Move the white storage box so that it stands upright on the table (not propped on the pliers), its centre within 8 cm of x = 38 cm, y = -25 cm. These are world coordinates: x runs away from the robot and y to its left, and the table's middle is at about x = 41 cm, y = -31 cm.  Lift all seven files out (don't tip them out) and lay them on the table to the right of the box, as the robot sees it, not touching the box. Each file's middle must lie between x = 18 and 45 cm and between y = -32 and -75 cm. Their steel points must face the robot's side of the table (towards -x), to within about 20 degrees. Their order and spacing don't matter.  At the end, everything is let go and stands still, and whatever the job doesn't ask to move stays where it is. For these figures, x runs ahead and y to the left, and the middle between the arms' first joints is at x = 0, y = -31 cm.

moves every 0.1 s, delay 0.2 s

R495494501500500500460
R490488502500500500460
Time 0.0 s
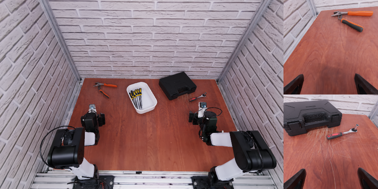C551 R595705378506543590600493497086 L424709376470547583595520524085

R474476509497497501469
R462463517495494503489
R458467523493493503495
R461484520490494503500
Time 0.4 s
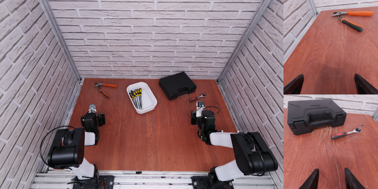C551 R589702379503545589600493501039 L424709376470547583595520524085

R464504515487495502500
R477515507487498501500
R476514510489497501500
R473508515490497501500
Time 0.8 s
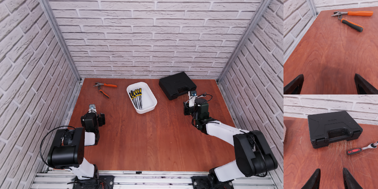C551 R576693387493548587599496510036 L424709376470547583595520524085

R465503523491495502500
R472501517494496502500
R473503514493496502500
R470506515492495502500
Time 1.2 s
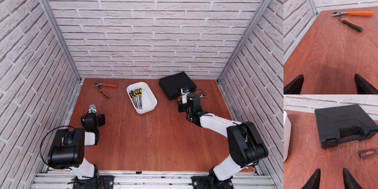C551 R567695393489555582599498515036 L424709376470547583595520524085

R461505521491494503500
R469504515493495503500
R470505513492495503500
R469506514491494503500
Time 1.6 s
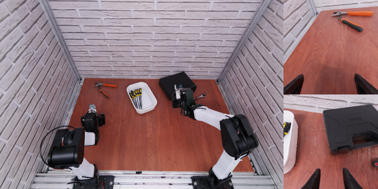C551 R558695399484560579598500520036 L424709376470547583595520524085

R462505520491493503500
R469505513492494502500
R469507511492494502500
R467508512490494502500
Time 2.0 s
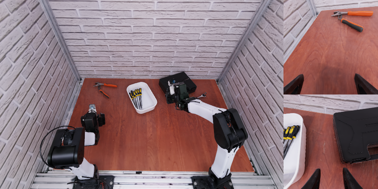C551 R548695406478563574597504525036 L424709376470547583595520524085

R461508519490493503500
R469508511491494502500
R472509507491494502500
R476510505491495501500
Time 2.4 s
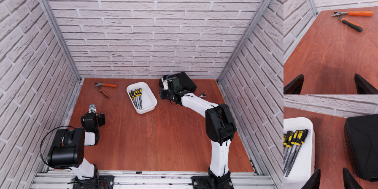C551 R538695413473567569595508530036 L424709376470547583595520524085

R474507509492495501500
R476508506492495501500
R479509502492495501500
R485509500493496501500
